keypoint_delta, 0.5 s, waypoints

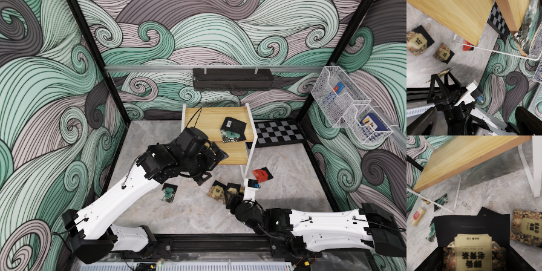R 125 746 307, -37 47 80, 86 51 10, 67. L 48 550 330, 65 68 34, 57 -73 37, 92. Camera 890, 0 76 64, 100 0 0

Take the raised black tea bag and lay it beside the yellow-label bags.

R451515516565639419579565402 L554448551483513523414471616
